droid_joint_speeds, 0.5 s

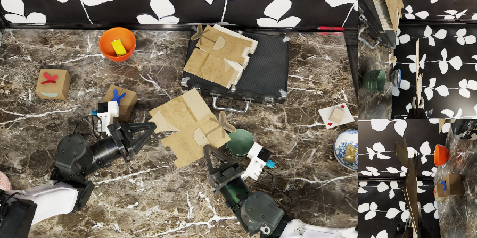R joints 55 80 13 66 25 90, 257 -55 171, 86 51 -2, -2 -1 -100, 7. L joints -19 90 22 66 40 -89, 314 80 171, 51 -86 -2, 2 -1 100, 2. Camera -1 -3 939, 40 2 -92, 1 -100 -2

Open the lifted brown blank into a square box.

[0.01, -0.19, 0.08, -0.27, 0.02, -0.01, 0.55, -0.03, -0.16, 0.02, -0.18, -0.04, 0.72, 1.00]
